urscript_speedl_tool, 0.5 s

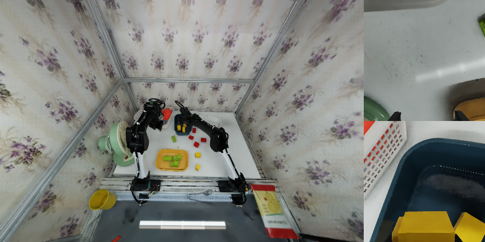R 5 747 668, -31 73 61, 94 14 31, 42. L -187 699 523, 1 100 0, 96 -1 -28, 43. Camera 854, 1 75 66, 100 -2 0

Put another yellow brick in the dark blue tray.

speedl(in_tool([-0.053, 0.013, 0.110, -0.01, 0.00, -0.01]), a=5) # right
rq_move(255) # right
speedl(in_tool([0.000, 0.000, 0.000, 0.00, 0.00, 0.00]), a=5) # left
rq_move(133) # left
